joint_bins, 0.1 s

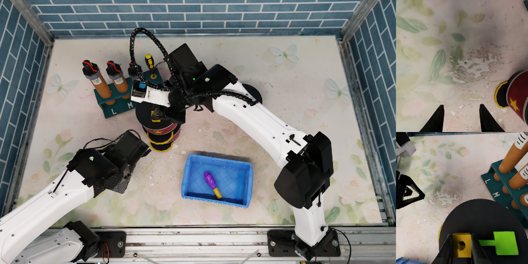R joints 42 120 113 -50 -31 -38, 329 108 190, -1 70 -72, 100 0 -2, 22. L joints -38 71 47 -57 -16 -109, 199 208 88, 29 13 -95, 91 -33 23, 45. Camera 10 -12 845, 37 1 -93, 0 -100 -1

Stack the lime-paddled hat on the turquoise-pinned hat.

128 128 124 132 127 128 30 128 128 128 128 128 128 120
